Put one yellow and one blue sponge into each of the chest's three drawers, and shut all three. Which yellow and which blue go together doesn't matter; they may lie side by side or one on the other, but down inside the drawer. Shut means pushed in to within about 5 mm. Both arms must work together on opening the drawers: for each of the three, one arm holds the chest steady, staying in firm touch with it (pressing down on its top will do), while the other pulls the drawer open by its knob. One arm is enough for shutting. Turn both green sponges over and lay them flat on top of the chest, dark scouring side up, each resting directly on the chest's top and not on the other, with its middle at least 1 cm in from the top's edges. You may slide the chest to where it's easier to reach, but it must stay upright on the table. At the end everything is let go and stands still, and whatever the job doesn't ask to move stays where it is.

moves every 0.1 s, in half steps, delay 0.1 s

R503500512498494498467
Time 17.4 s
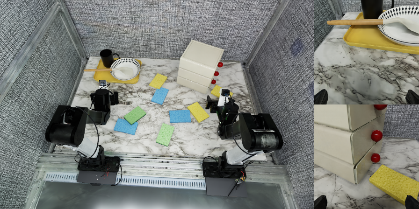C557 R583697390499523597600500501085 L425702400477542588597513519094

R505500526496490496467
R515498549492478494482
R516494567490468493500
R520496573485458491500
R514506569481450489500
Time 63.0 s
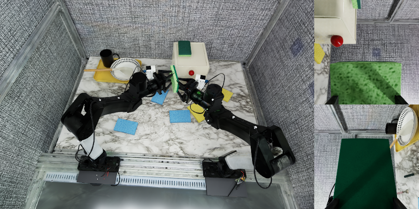C557 R522658382424501566501600499057 L521658392586500552500400500057

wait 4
L502500500500500500537
L502502500500500500537
L502502500500500500530
L502500498
hold
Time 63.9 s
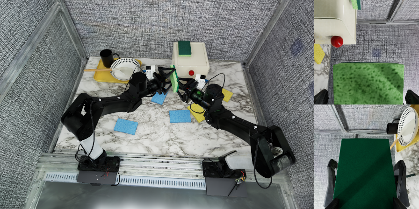C557 R522657382424501565501600500057 L521658392585500552500400500092

hold
R514500505 L480502493
R529498511500502496490 L461504486500502502500
R537494520503504490490 L455510478506506508500
R537490526505506484490 L457514476511510513500
R531486526505504478490 L477528475519516521500
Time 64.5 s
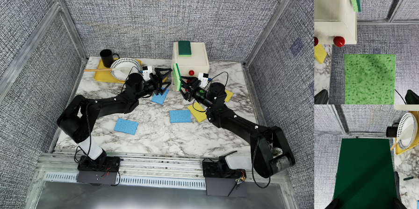C557 R527656385426501567503600503057 L515657390586500552501400497092

R527490527505504474490 L490544470524522529500
R534490532504506466490 L500556470528526535500
R540494536502508462490 L502560470530528536500
R548494542502510454490 L507562472532528536500
R554500543501512448490 L509566474532530536500
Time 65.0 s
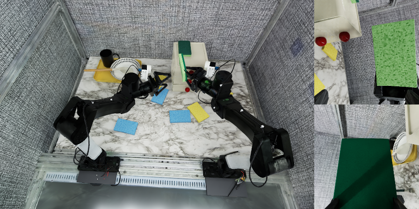C557 R534646393430506571521597512057 L514662386591506541517404477092

R554512543497512442490 L513570475532530538500
R554528545493514440490 L515574479530530538500
R554544545487516439490 L519570481532530536500
R556554545485518439490 L521564483534530534500
R556558545483518439490 L523562481534532532500
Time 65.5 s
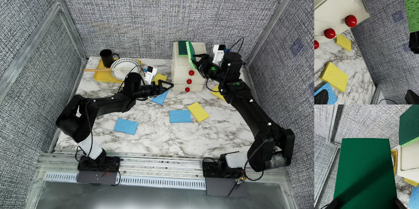C557 R544639403442523578555582516057 L517672383594519528531418451092

R556560543483518439490 L525564479534532534500
R554562543481518439490 L527564479534532534500
R554562539481518439490 L529566474534534534500
R552564537479518439490 L531570474534534532500
R548566536479516439490 L529572476532532532500
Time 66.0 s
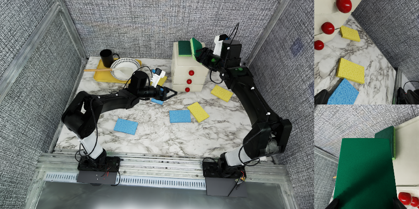C557 R551641411459540582579561510057 L522679381593530518534437430092

R544568532477514439490 L531572476532532534500
R540570530477514439490 L531570476532532534500
R531570526475510437490 L529570478534532534500
R527570523475510437490 L527574481534530534500
R527570525475508439490 L523578481532528536500
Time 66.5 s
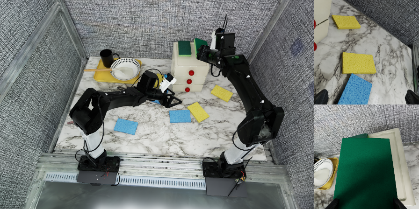C557 R556646420481555581595531502057 L529687377590543509528461412092

R529574522475508441490 L523576481532528536500
R525578527477506451490 L521574479530528536500
R521578527480506463490 L517570481528526535500
R517568519483504475490 L509562483520520529500
R513560515485504483490 L503558486515518525500
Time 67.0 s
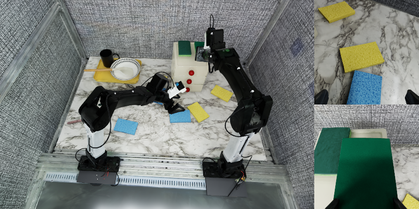C557 R559655426498564577600505499057 L534695374582557505516485402092

R509550512489504491490 L501552488511514523500
R507546512492504492490 L503548490509514520500
R505542510492504494490 L503542490505510516500
R505544510492504496490 L501540490503508516500
R504548508492504496490 L501540490503508516500
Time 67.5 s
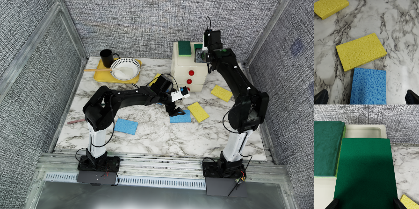C557 R560658428499565576600502499057 L535699373578563504509495401092

R504548506492504498490 L503538490503508514500
R506548504492504498490 L503540488503510514500
R506548502490504497490 L503542488503510516500
R504546500490504497490 L501538490501508514500
R504542500490504497490 L499534490499504512500
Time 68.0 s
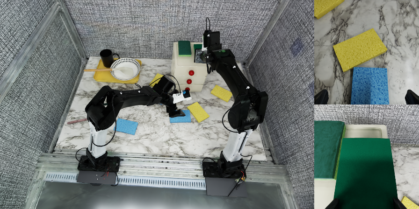C557 R559659429499564576600502499057 L537701372575566504504502400092

R506542500490504497490 L495532490497502510500
R506544500490506497490 L496530492494500508500
R506540500490504499490 L498528492492500506500
R504530498492504498490 L498528492492500506500
R502512498 L498524492492500506500
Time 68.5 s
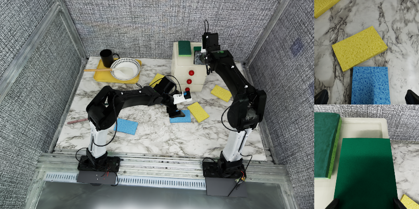C557 R560664429501567574600500498057 L536703372573568504503502400092

R502502496 L498516494494500504500
R502498496 L500504498
R500500496
R500500496 L502496502
R500500496
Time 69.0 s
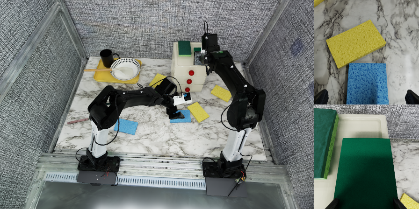C557 R560665429502568574600500497057 L536705371572570502503500400092

hold
hold
hold
hold
hold
R500496498502500500536
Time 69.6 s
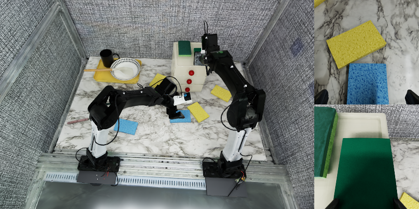C557 R560665429502568573600500497057 L536705371572570502503500400092

R500496500502500500536
R500496500502500500530
R498494500
R498494500
R498494500
R498494500
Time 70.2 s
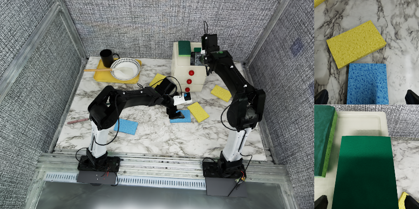C557 R561666429502568573600500497091 L536705371572570502503500400092

R498492500 L510516499
R498492500 L518532499
R498472498 L526552501
R498454494 L530560500
R499436490 L528550503
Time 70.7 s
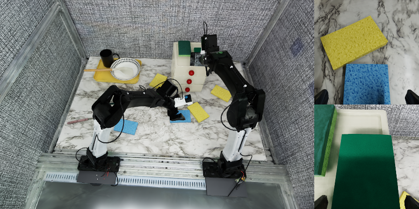C557 R560665429502569573600499497091 L538713370571570500502498400092

R499428486 L522534507506500496500
R501438484 L519518509506498496500
R503454482 L515512509506498496500
R503466482 L512512507506498498500
R503472484 L510512505
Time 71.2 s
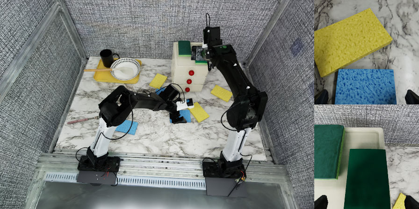C557 R560654428502566575600500497091 L541719371572569500502498400092

R503478484 L508512504
R501480486 L506510506
R501482488 L506512506
R501480490 L504512506
R502482492 L504512506
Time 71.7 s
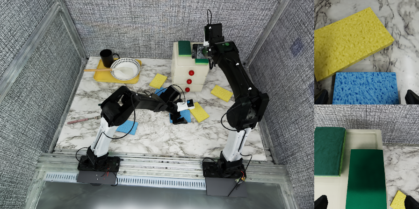C557 R560649426502566575600500497091 L542721371572569500502498400092

R502490494 L504508504
R502498496 L504504506
L502502504
L502502506
L502502506
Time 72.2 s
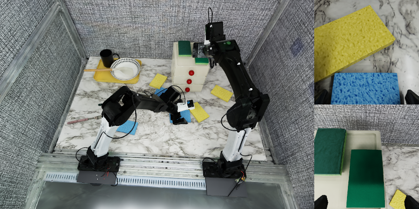C557 R560648425502567574600500497091 L543721371572569501502499400092

R500504502 L502502504
R500508502
R498510502
R498510504
R498508504
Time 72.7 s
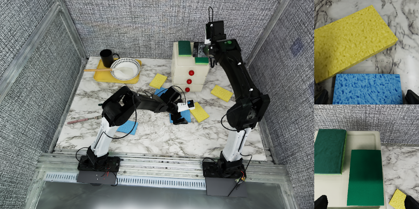C557 R560647425502567574600500497091 L543721371572569502503500400092

R498508504
R500506502
hold
hold
hold
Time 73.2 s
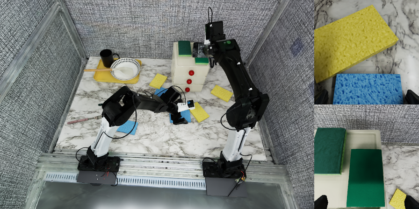C557 R560648425502568574600500497091 L543721371572569502503500400092

L500500500500500500460
L500500500500500500460
L500500500500500500460
L500500500500500500460
L500500500500500500460
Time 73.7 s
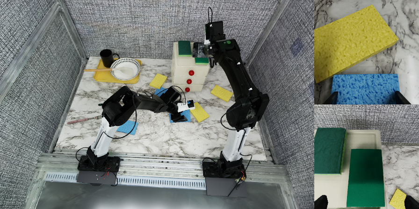C557 R560648425502568574600500497091 L543721371572569502503500400062

L500500500500500500460
L494482500
L488464499
L482446493498492502490
L477426487498486504490
R500496502 L479420479500472504490
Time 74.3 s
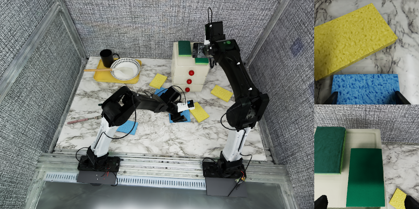C557 R560649425502568573600500497091 L542719371571571503505499400062

R500494502 L478428471500462504490
R500496502 L478452463498452506490
R500496502 L478468465496444506490
R500496502 L477474473496438504490
R500496500 L477470481498434500490
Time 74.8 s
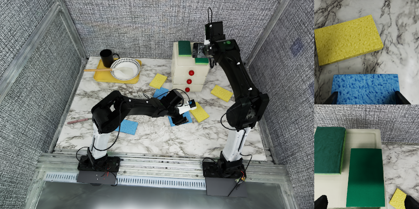C557 R560649425502568573600500497091 L540712362564574519529499404062

L479466483500434498490
L479466483502432496490
L477470481502432496490
L471478478502432498490
L465484478500430498490
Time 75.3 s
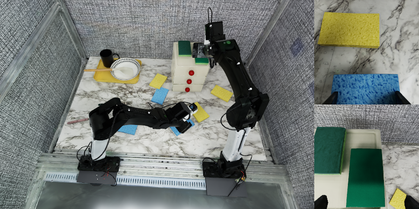C557 R560649425502568573600500497091 L541709354555575538559498419062

L461486478502430500490
L461486482502428500490
L465484486504428500490
L469490490506430500490
L463506490506430504490
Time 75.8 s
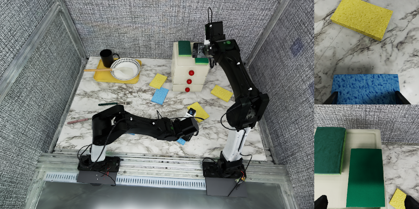C557 R560649425502568573600500497091 L541707346540574554584494446062

L455522490508430508490
L451522491512432507490
L454524494514440507490
L454526500516450507490
L456526508514464507490
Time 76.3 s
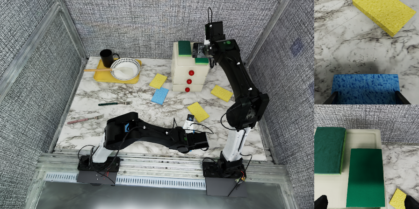C557 R560649425502568573600500497091 L540714341519574565597495477062

L461524514512476507490
L467518514510486507490
L473514513510492507490
L473514513511494509490
L473518511511496509490
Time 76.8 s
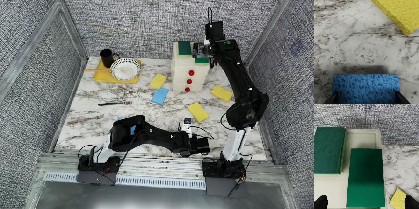C557 R560649425502568573600500497091 L538718341514572567599494486062

L471520512511496511490
L470522510509496512490
L472518509509496512490
L472512509509496512490
L472508509509498512490
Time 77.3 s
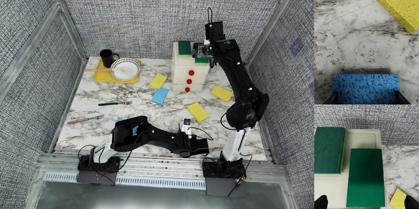C557 R560649425502568573600500497091 L538721341514572568599494486062

L472506509509498512490
L470504510509498512490
L470504510509498512490
L474502509509498512490
L482500507504498508490
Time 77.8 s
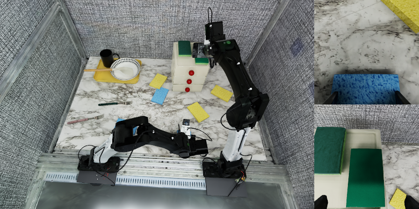C557 R560649425502568573600500497091 L536721342512571570599496487062

L488500503502500506490
L492500500
L496500500
hold
hold
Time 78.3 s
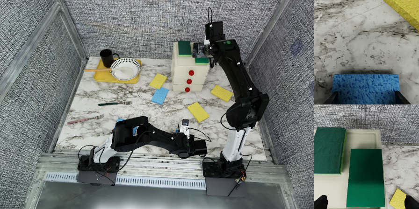C557 R560649425502568574600500497091 L535721342510570571599498487062

R500498500500500500468 L500498500500500500524
R500500500500500500468 L500498500500500500524
R500500500500500500483 L500498500500500500520
hold
hold
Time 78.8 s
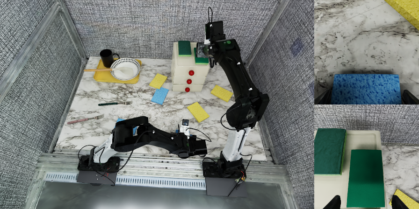C557 R560648425502567574600500497061 L535721342510570571599499487084

hold
R510500491 L502478500
R521496485500498502500 L502458502502502498500
R540492468504498502500 L502428506510506495500
R556490455506498504500 L509398510518512491500
R554488461508498504500 L509398512519512489500
R550488459512496503500 L505404512526512491500
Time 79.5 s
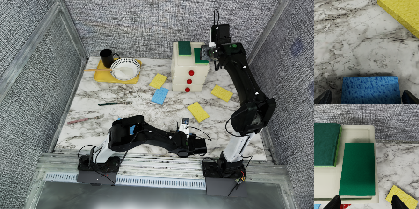C557 R568646418502566575600501496061 L533712344512566574599500484084

R546496456514494503500 L501416512530514492500
R551510445512494501500 L497420512534514492500
R538502464510496501500 L503432510526510491500
R528504466516494501500 L501414514529508488500
R522516463520492499500 L495402516533508488500
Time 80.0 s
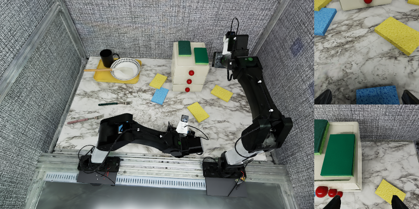C557 R577645408501559581600503496061 L531702346517554582597504477084

R524534457516492499500 L485402517536508490500
R514528469518494497500 L481396521536504490500
R497520486524494497500 L477394525534500490500
R487530491522494497500 L472394530534496492500
R490526499516496497500 L477414523526496493500
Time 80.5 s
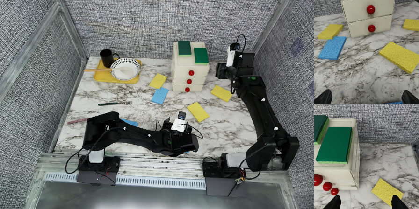C557 R580653399500551586600502499061 L525686349520535592596510475084

R470526506516498497500 L474416531522492495500
R453530513520498497500 L468418540518490497500
R442548509518500497500 L460412546518488499500
R462538508514504499500 L468426536514490497500
R462528508516508501500 L472426540508492500500
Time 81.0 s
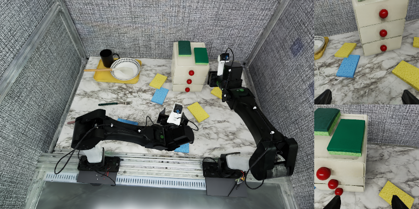C557 R570661398497546589600499504061 L519674356514526596597514482084

R454524508518510503500 L472430546504492502500
R436540505516508503500 L467422556500490504500
R456536506512508503500 L478426543500492500500
R464536504510512503500 L482428545494496498500
R462540500508512504500 L483434551488500503500
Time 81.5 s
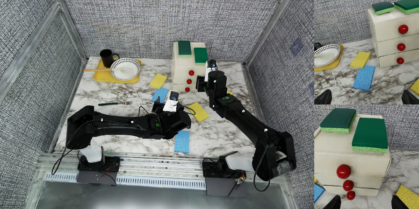C557 R559665398498537593600499503061 L513665364505524597598520490084

R446548493508510504500 L479434563484500505500
R460546496504510502500 L486444547486502501500
R478540497504512502500 L495452548480508499500
R488530497504512502500 L501460556472514501500
R482532493504510502500 L504458570466516500500
